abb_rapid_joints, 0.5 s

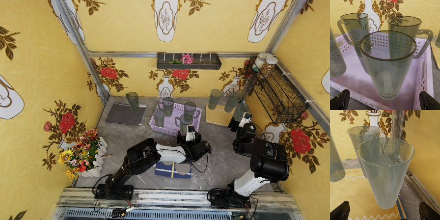R joints -17 97 31 52 0 1, 426 -432 129, 93 -27 -24, -28 -96 -1, 89. L joints -69 126 82 -1 -69 -42, 333 -87 116, 96 13 -26, 12 -99 -3, 90. Camera -120 16 883, 63 4 -78, 6 -100 -1
T_ROB_R: MoveAbsJ [-16.5,96.9,31.3,52.1,0.2,1.0], vmax, fine, tool0;
T_ROB_R: g_MoveTo 89.5;
T_ROB_L: MoveAbsJ [-68.7,125.9,82.1,-1.1,-68.7,-41.6], vmax, fine, tool0;
T_ROB_L: g_MoveTo 89.5;

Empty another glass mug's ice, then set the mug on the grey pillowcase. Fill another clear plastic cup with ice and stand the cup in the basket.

T_ROB_R: MoveAbsJ [-17.0,96.6,32.1,52.4,-0.1,0.4], vmax, fine, tool0;
T_ROB_R: g_MoveTo 89.6;
T_ROB_L: MoveAbsJ [-68.7,125.9,82.2,0.4,-69.2,-40.9], vmax, fine, tool0;
T_ROB_L: g_MoveTo 90.0;
